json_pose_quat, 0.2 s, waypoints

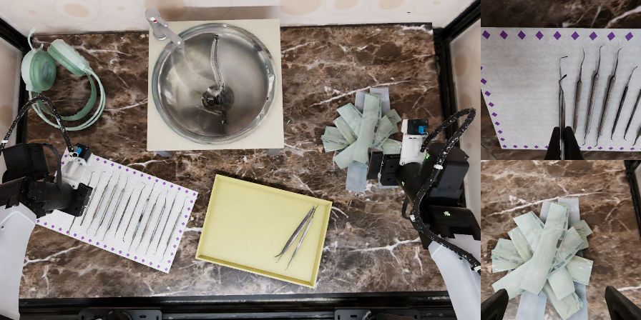R 401 -332 115, 63 0 -78, 1 -100 1, 94. L 312 393 70, 6 -1 -100, -34 -94 -1, 3. Camera 282 2 885, 13 1 -99, -1 -100 -2
{"right": {"position": [0.401, -0.332, 0.115], "rotation": [0.002, 0.943, 0.008, 0.333], "gripper": 0.094}, "left": {"position": [0.312, 0.393, 0.070], "rotation": [0.001, 0.985, -0.170, 0.031], "gripper": 0.003}}

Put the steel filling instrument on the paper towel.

{"right": {"rotation": [0.001, 0.943, 0.008, 0.333]}, "left": {"position": [0.331, 0.406, 0.059], "rotation": [0.009, 0.983, -0.179, 0.040], "gripper": 0.000}}
